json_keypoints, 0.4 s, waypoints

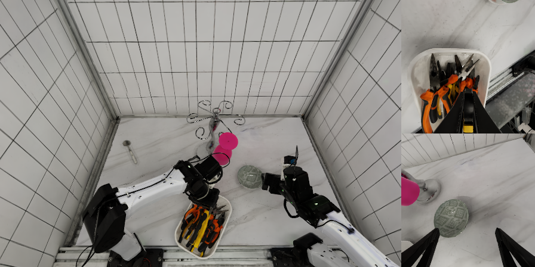R 261 -237 139, 77 9 -63, -6 -97 -22, 90. L 162 20 117, -8 -36 -93, -42 -83 36, 13. Camera -132 57 884, 65 0 -76, -1 -100 -1
{"right": {"points": [169.0, -248.6, 215.2, 264.6, -183.8, 151.3, 258.1, -290.6, 127.5]}, "left": {"points": [172.4, 63.0, 228.1, 155.5, 6.4, 122.4, 169.3, 33.6, 110.7]}}

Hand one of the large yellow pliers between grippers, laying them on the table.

{"right": {"points": [138.1, -219.8, 237.8, 225.9, -152.2, 168.3, 218.9, -252.3, 140.1]}, "left": {"points": [185.9, 79.3, 245.6, 187.6, 4.7, 151.1, 191.7, 21.1, 140.3]}}
